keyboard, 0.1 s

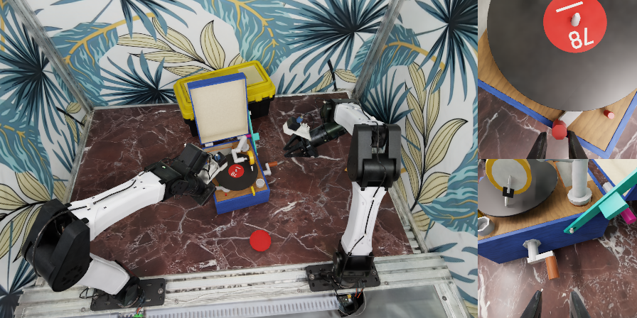R 152 772 534, -81 58 -11, -3 14 99, 28. L -102 777 398, 33 88 33, 71 0 -70, 23. Camera 882, -1 84 55, 100 1 0

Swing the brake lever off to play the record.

L> x1
